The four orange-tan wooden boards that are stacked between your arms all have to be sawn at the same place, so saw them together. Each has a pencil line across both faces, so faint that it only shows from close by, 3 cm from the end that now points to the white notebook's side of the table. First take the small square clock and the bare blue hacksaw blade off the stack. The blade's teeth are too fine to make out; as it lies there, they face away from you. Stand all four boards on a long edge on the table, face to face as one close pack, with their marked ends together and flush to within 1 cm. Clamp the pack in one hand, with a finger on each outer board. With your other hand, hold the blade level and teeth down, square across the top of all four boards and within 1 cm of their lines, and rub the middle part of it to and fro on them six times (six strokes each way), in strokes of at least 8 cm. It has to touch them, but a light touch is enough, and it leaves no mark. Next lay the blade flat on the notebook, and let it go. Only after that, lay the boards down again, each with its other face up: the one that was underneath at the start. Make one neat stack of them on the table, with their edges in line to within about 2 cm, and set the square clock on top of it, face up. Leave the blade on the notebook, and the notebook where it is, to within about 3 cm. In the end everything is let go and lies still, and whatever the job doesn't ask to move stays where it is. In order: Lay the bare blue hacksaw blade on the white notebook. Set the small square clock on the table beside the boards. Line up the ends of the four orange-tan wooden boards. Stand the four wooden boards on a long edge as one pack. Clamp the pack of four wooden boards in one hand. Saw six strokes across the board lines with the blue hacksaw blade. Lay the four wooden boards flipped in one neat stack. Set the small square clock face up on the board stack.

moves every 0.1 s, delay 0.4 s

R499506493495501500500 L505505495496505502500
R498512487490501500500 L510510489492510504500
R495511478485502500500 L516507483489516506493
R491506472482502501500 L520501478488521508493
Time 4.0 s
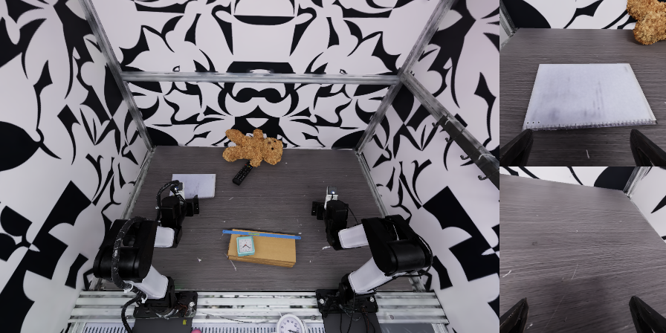C551 R588713374524546585597481483095 L433709376496543590600501504095

R485496468481503501500 L522495476488525509490
R483490467480503501500 L522494475488526509494
R480486466479503501500 L521493476488527509491
R482486464478504501500 L522490477488527509494
R492495470483505499500 L516493483491520507500
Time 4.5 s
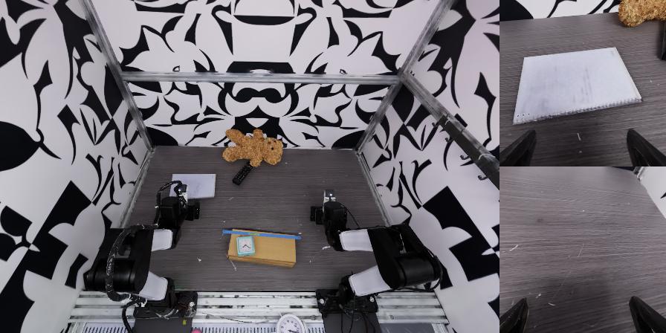C551 R585715367522558579597479488095 L437710371506551586599506489088

R492493470483505499500 L516492482491520507494
R490490468483504499500 L517492480491522507494
R480478470484503501500 L519485480491525508490
R478473471485503502500 L521480480492526508493
R479477468483503501495 L522481478492527508491
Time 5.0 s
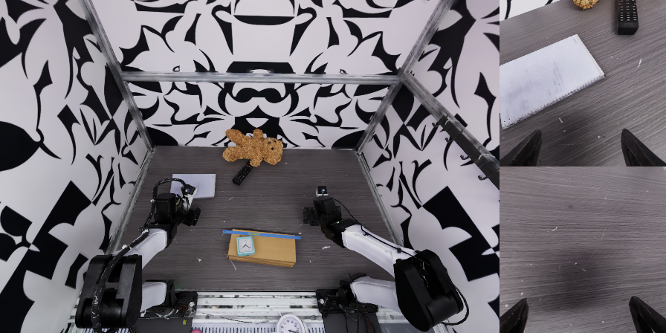C551 R574708359517572567598481495095 L443706364523562575591513462077

R480482465481503501495 L522485475491527509494
R479488464479502501500 L523489473490528509493
R478492463478502501500 L523490473490528509500
R477494462478502501500 L522494473489527508494
R477494462478501501500 L522498473488527508500
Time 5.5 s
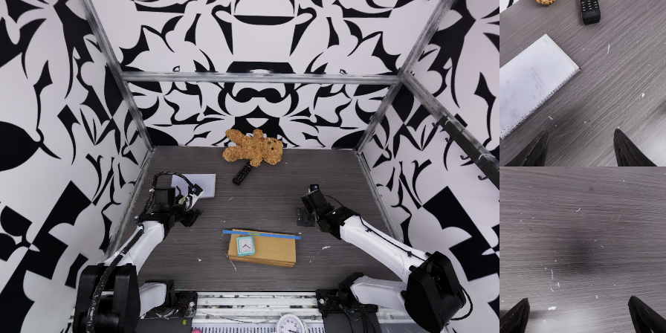C551 R562699351513583554599484500092 L448701359534572561577517438063

R477494462478501501500 L522500472487527508495
R477494463479501501500 L521499471488527508500
R477494462479501501500 L521498471488527508495
R478494463479501501500 L519498471488526509500
R487495471483501499500 L512498477490519507500
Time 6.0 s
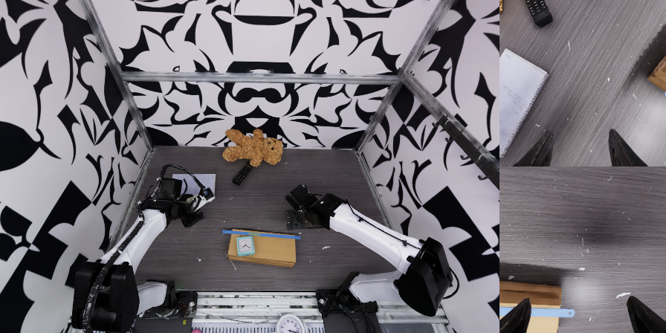C551 R550694341508593535599489507090 L456697352540581542552518416054

R489495474485501499500 L509499479491517507500
R491495475486501499500 L507499480491515507500
R489494476487500499500 L508498482492515507500
R493495481489501498500 L505498485493511505500
R495496484491501498495 L504498485493511505492
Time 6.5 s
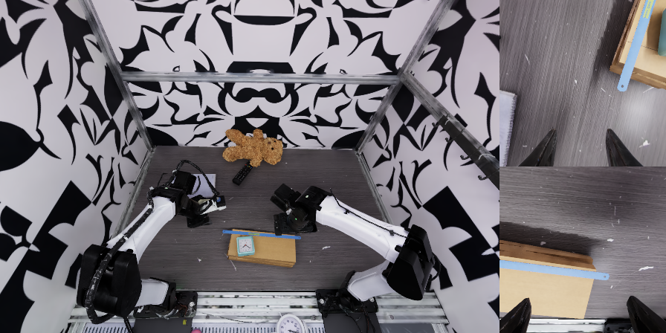C551 R538692331503599515599495511090 L463696346542588521523512403049

R496496486492501498495 L505499486493510505492
R496496486492500498500 L507498487494511505500
R496495488493500498500 L506498488494510505500
R499496489494500497500 L504498489495508504500
R499496490495500497500 L504498491495507504500
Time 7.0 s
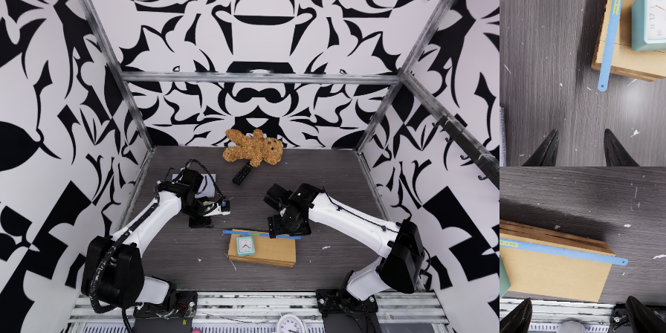C551 R533691327500600506599499512087 L466696342539592510508507401044

R500497492496500497500 L505497493496506503500
R500497493496500497500 L505497494496505503500
R502497494496500497500 L503497494497503502500
R503497494497501497500 L500498493496502502500
R504497494497501497500 L499498494496502502500
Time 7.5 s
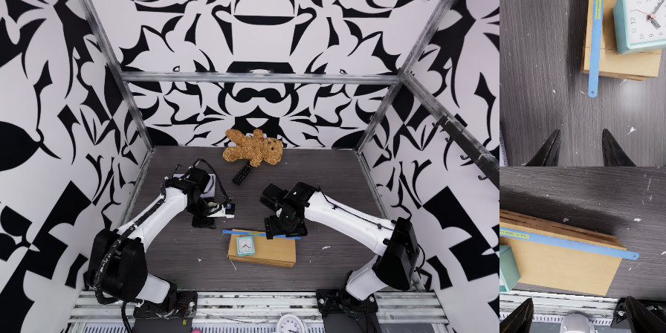C551 R529690325499600501599501514086 L469696341536593504498504400042

R505497494497501497500 L499498494496502502500
R505498494497500497500 L499499494497502502500
R505498494497500497500 L499499494497501501500
R504498495498500497500 L499500495
R503499496498501497500 L499499497
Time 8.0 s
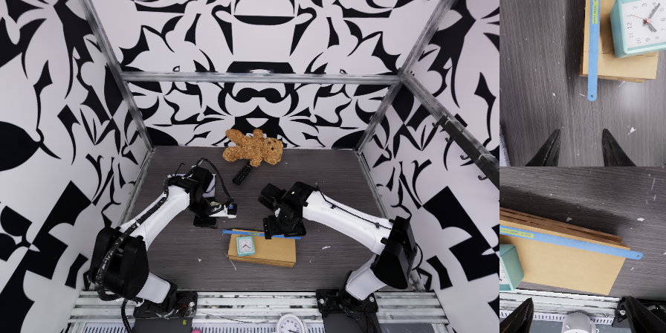C551 R528690325499600501599501514086 L471695341536593502496504400042

R502500498
R502500499
hold
hold
hold
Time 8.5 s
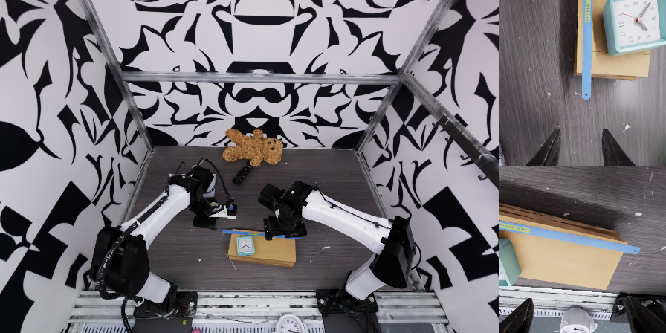C551 R529689323501600498599499514086 L470695339535594499495501400042

hold
L504503503502499500500
L507506505503499499500
L513513503503499499500
L516521502503498499500
L518531498
L517536498
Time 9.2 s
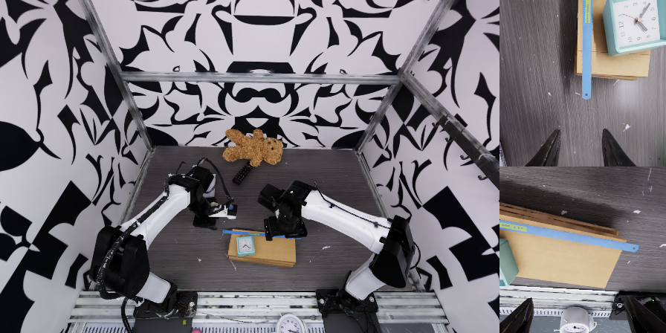C551 R530689323502600498599498513086 L471695339535594500494502400042

L513535499500498500500
L510531500
L506522500500498500500
L503516499500499501500
L501510499
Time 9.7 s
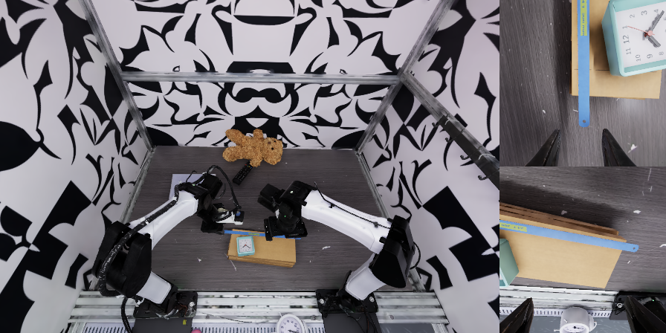C551 R530689323502600498599498513086 L477703337535594500493502400042

L499509498
L498507497500499501460
L498507497500498501460
L498507497500499501482
L498506497499499501490
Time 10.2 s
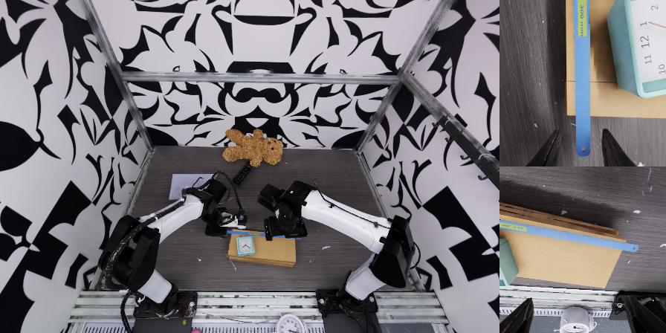C551 R530689323502600498599498513086 L479709337535594499492502400042

L498506497499499501490
L498506496499499502490
L496502494498499502490
L494498492497499503490
L493491492497500503490
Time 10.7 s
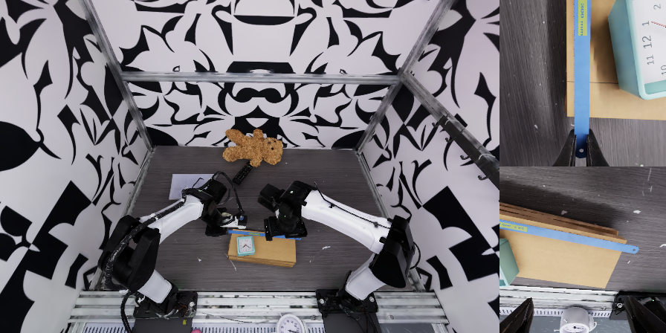C551 R530689323502600498599498513086 L479709337536593500493502400012

L493484492497500503490
L494479496499500502490
L497476501501500500490
L499479504
L500483504
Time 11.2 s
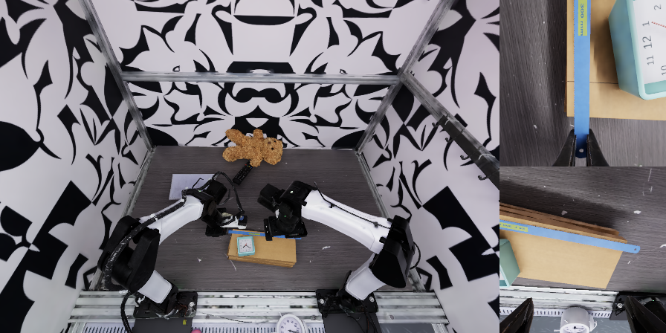C551 R529689323502600498599498513086 L479709337535593499494501400012

L500486504
L500487504
L501487504503500499490
L501487505503500499490
L501489504503500498490
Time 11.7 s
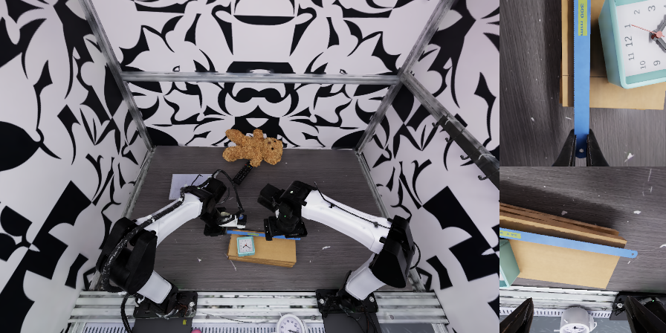C551 R529689323502600498599498513086 L478706336533594497494499400012

L500493503
L500498500
hold
hold
hold
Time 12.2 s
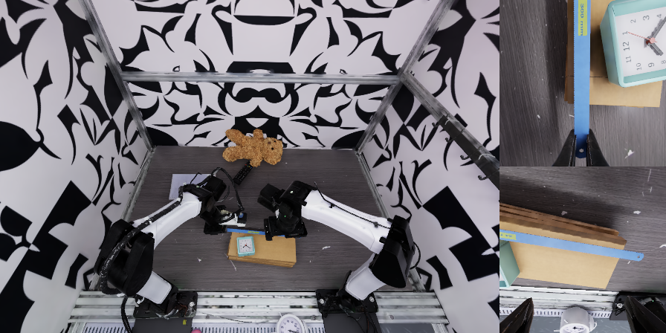C551 R529689323502600498599498513086 L478703336534594499494501400012

hold
L494500503
L487499505500501500490
R499500500 L475498512499499500490
L468497516499498500490
R498500500 L467498516499497499490
R494500499 L467501515498497499490
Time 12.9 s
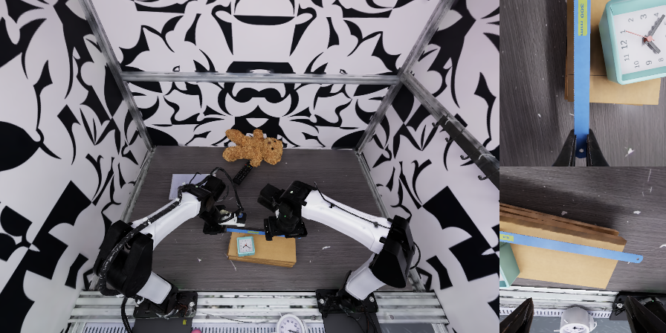C551 R529689323502600498599498513086 L477703337534594499493502400012

R491500499 L468503515497497499490
R487500499500501500500 L467503518497496499490
R490502499 L478503513497497499490
R488504499 L478506512497497498490
R486504498 L476508513497496498490
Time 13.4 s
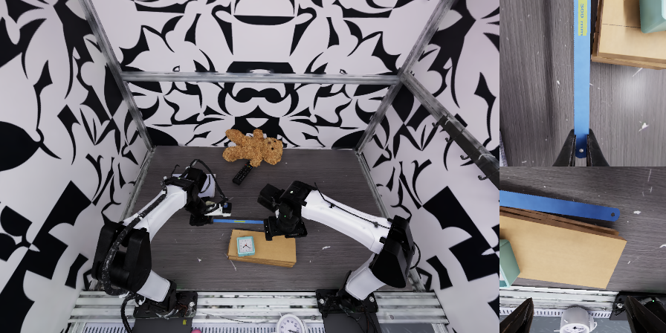C551 R529689323502600498599498513086 L464701345534594504501504400012

R481503498 L469510518497494498490
R485503498 L476509514498496498490
R486503497 L477511513498496498490
R486503497 L476512514498496498490
R483503496 L469514519498493498490
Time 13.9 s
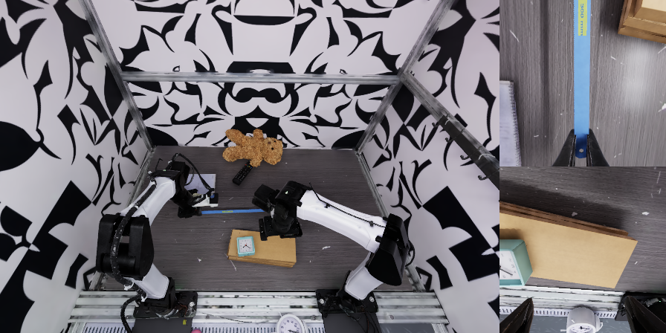C551 R524688323501600499599499513086 L451701354533594507509505401012

R487504497 L476512515498495498490
R488504497498501497500 L477513515498495498490
R488504496498500497500 L475513517499495498490
R484504496498500497500 L468515520498493497490
R489505495499500497500 L477514514498495497490
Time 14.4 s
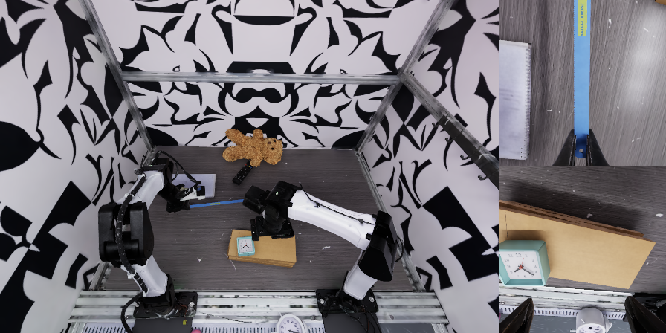C551 R518688322500600499599500513086 L438704361532594510519504402012

R489505496499501497500 L478514515499495497490
R488504496498501497500 L478515516499495497490
R484504497499500497500 L471517521499494497490
R488505497498500497500 L476516515499495498490
R490506495498500497500 L480518512499496498490
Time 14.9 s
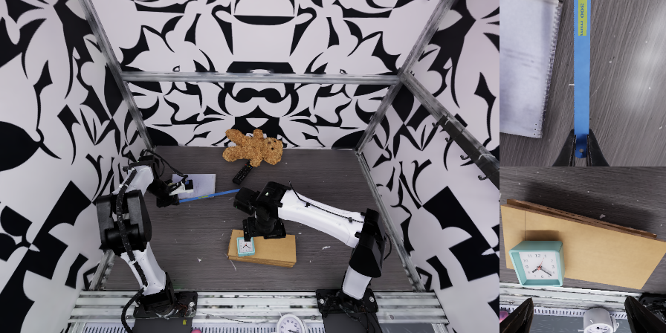C551 R512688322500600499599500514086 L426707368531594512527504404012

R490505495498501497500 L485519511499498498490
R488504495498500497500 L483521513499498498490
R489505495498500497500 L483521511499497498490
R493506496498500497500 L489517507499498497490
R493506496498501497500 L494515505499499497490
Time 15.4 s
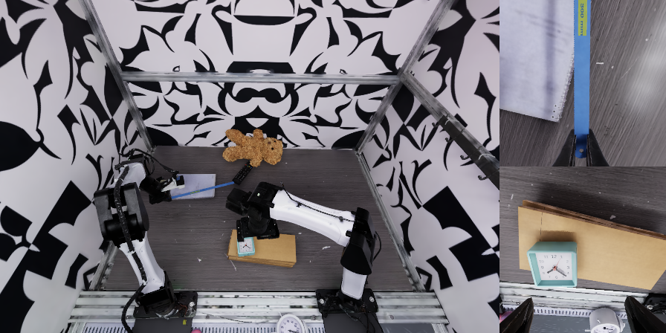C551 R507688322501600499599500514086 L416711374530594515534504406012

R491505496498500497500 L496515504
R490505496499500497500 L497517503499499497490
R491506495499500497500 L498517502498499497490
R494506495498500497500 L499515502498499497490
R494506497499500497500 L501514501498499497490
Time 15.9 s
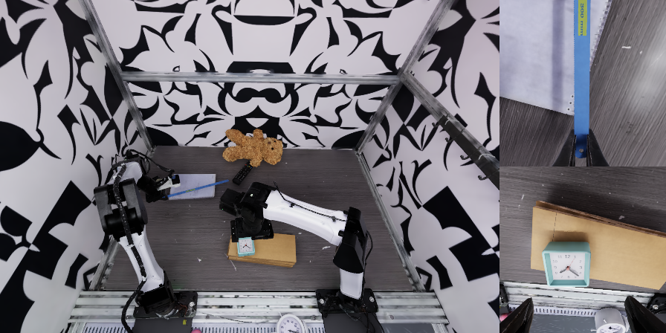C551 R502688321500600499599500514086 L410716379529594516536505407012

R493506498 L502513499498499497490
R493506497 L502512498498499497490
R496507497499500497500 L502512497498499497539
R500507497499500497500 L503512497498499497539
R501506498499500497500 L503512496497499497528
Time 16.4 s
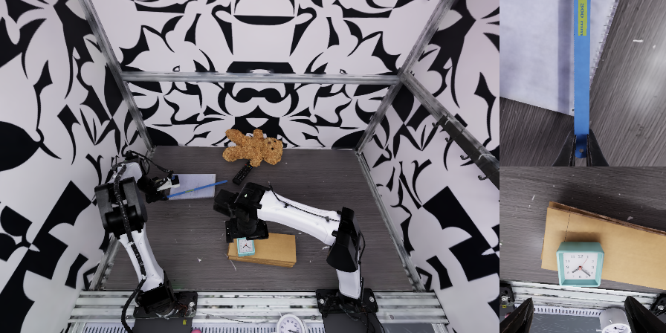C551 R498688321500600499599500515086 L409718380529594516537504407012

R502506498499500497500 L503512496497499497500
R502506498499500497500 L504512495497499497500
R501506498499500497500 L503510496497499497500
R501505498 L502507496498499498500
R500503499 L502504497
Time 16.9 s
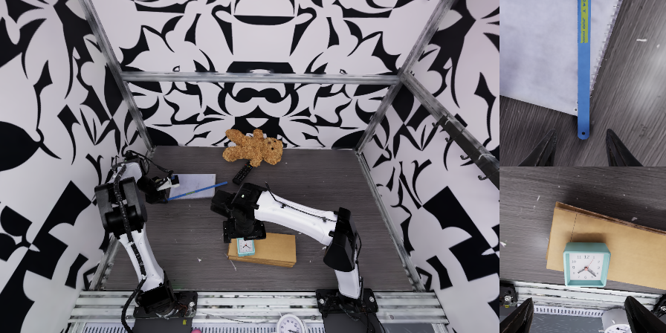C551 R496688321500600500599500515086 L408718380529594517537505407049

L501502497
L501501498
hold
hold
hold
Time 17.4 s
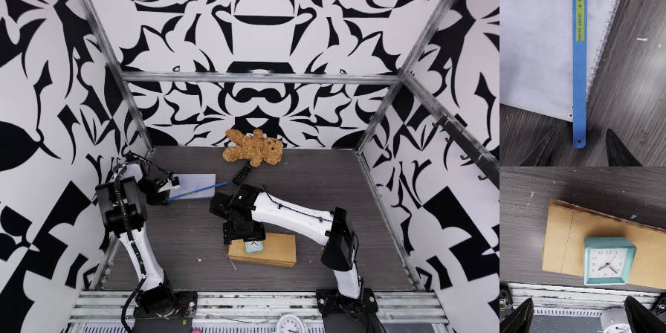C551 R497690320503600498599497515086 L409721380531594515537502407049

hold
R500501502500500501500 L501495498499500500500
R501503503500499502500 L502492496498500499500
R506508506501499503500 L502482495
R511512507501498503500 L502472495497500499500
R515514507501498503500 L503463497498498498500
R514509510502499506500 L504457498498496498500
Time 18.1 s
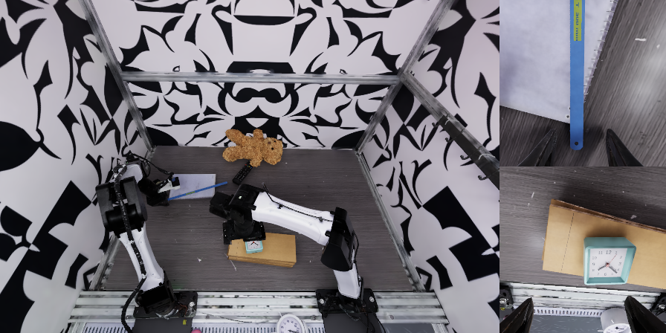C551 R497689320503600499599498515086 L409722379532594514538501407049

R510512509503499506500 L513459492495490495500
R507517507502499506500 L519460488493486493500
R503519505502499505500 L527465484491483491500
R502520504501499504500 L533469482490481489500
R501512503501499504500 L539478478488480488494
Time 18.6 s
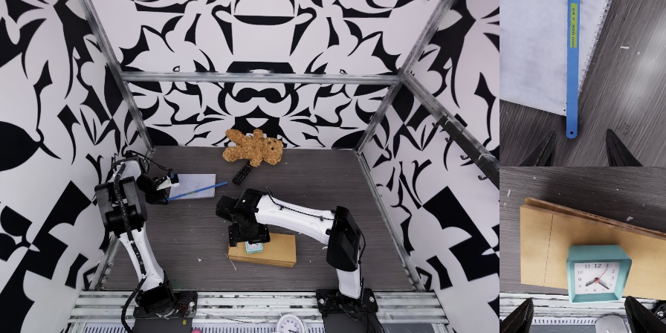C551 R502697321505600498599496515086 L410716378534594510540495408049

R501507503501499503500 L545485475487480487494
R502502502 L547490474487481487488
R503500502 L546492475488481487492
R504500501 L533491486493486491500
R504499501500499502468 L532491488493486492492
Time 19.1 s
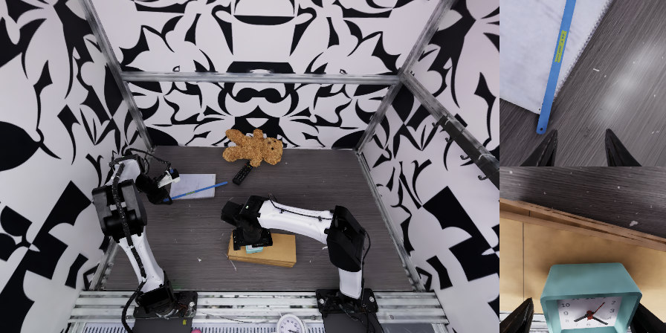C551 R504705321504600498599496515086 L418709371542590507558479421046

R504498501500499502468 L534492488493485491492
R504498501500499502482 L530493488494488492495
R504498501500499502493 L532493486494487491491
R504498501500499501493 L534493487494485491491
R502498500500500501493 L530493488495488492495
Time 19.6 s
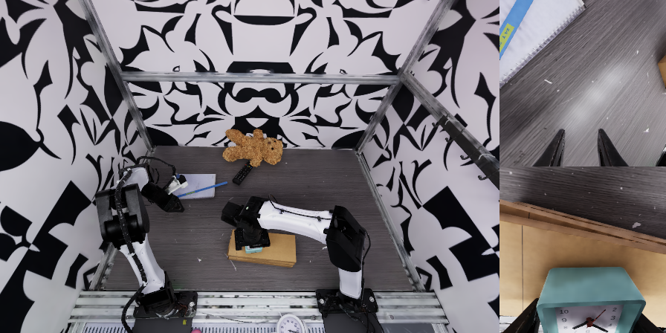C551 R504706321504600498599497515066 L432710361553585501569458441031

R501498500 L533493489494487491492
R501498499499500500490 L534494490494485490492
R500498499 L529495490495488492495
R501494498499500499504 L532494490494486491494
R502490497 L534495492494484489494
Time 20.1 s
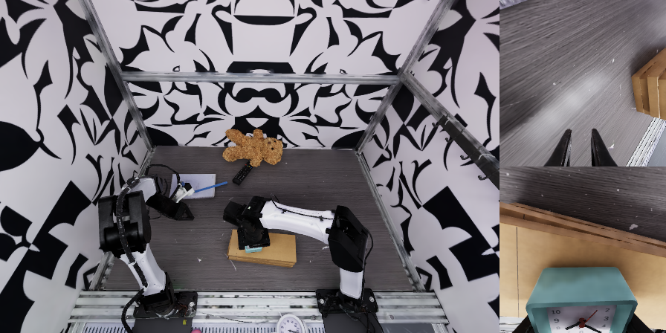C551 R505706322503600498599497515060 L443711352561579500572444458021

R502490497499500499490 L528495493496487491500
R500484498 L531497494496487490495
R497477499500500501504 L534499498498485490495
R496477500 L531500497498488491500
R495480500500500502490 L531501495498489491500
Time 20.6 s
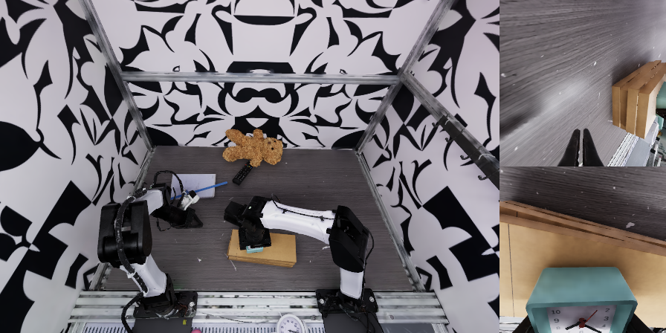C551 R506706321504600498599496516060 L455713344569572502571432481005

R496485500 L528502499500490492500
R496488500500500501504 L528503494500492492500
R495489500 L524501496501494493500
R496492500500500502490 L517498501503496495500
R496493500 L513497502504499497500
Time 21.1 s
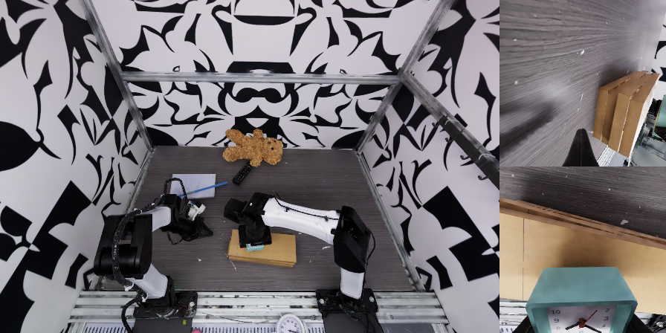C551 R506701321504600498599497515060 L466717337575566506566425500000

R496494500500500501504 L510496500504501498500
R496494500 L508497499503502498500
R496494500500500502490 L507497497503502499500
R496495500 L507498496503502499500
R498497499500500501504 L507498495503503499500
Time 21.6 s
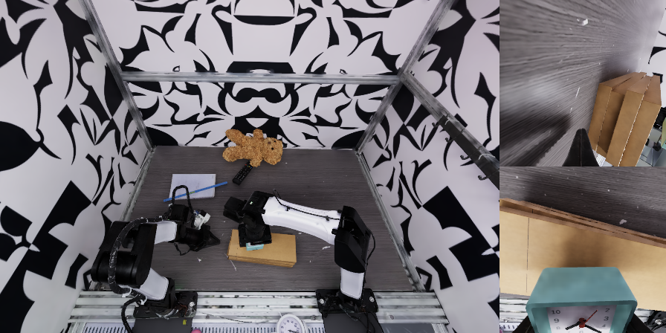C551 R506700322504600498599497516060 L472721331578563507562422509000

R498497499 L507498496504503499500
R499498500500500500490 L506497499504503499500
L505496501505502499500
R500500499500500500504 L504495503505502499500
L504495503505502499500
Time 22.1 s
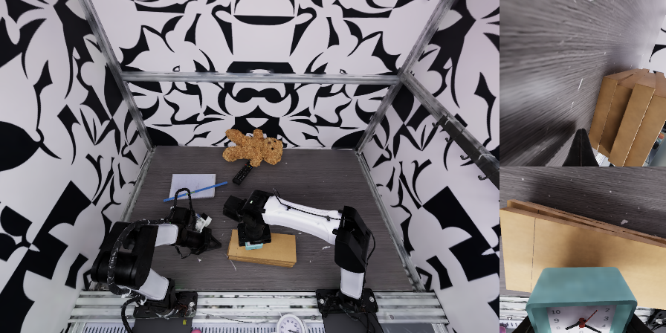C551 R505699322502600498599498516060 L473722328578563505562422511000

R500501499500500500490 L504494504505502499500
L504494504505502499500
R500501500500500500504 L503495503504502499500
L502497503503501499500
R501501500500500500490 L501498502
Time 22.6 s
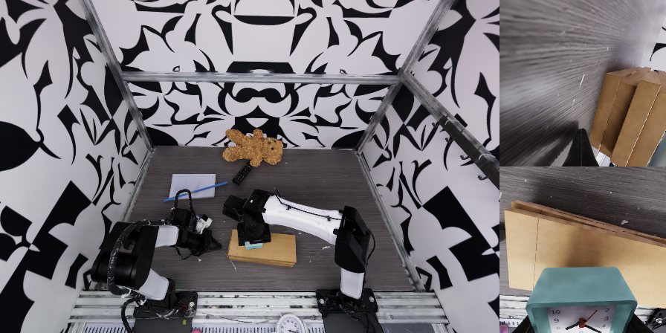C551 R505698322502600498599498516060 L474722327578563505562422510000

L501498501
R500501500500500500504
hold
R500501500500500500490
hold
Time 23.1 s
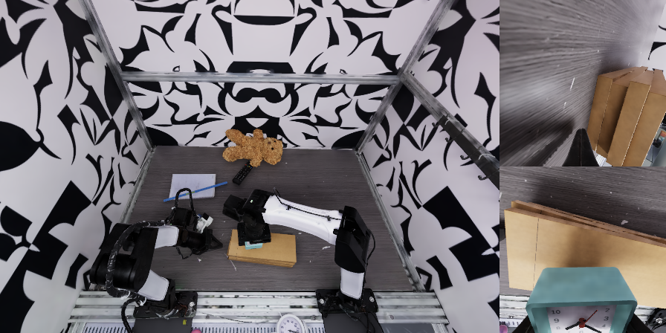C551 R505698322502600498599498516060 L475721328579562506561421507000

R501501500500500500504
R503501501
R505500503500499499490
R510498508500497500490
R514497514500496500504
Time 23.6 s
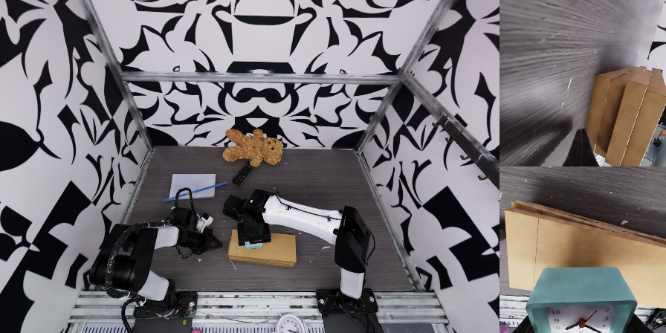C551 R505698322502600498599498516060 L475721328579561506561421507000

R523497522500493500500
R527499526500490500490
R531502529500488500490
R532504530500487500504
R524504523500488500500
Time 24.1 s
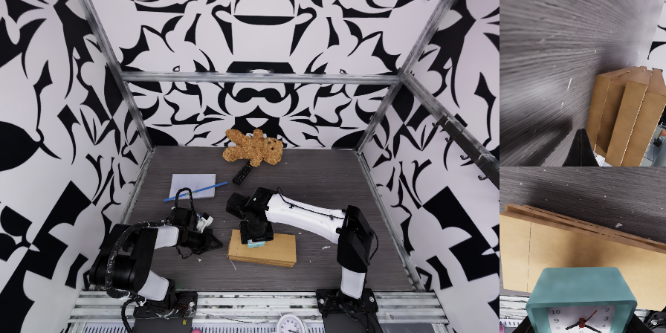C551 R508697324502600498599499517060 L475721328579561506561421506000

R524504523501487500490
R525505524501487500490
R523504522500489500504
R525504526501490500500
R526505527501490500490
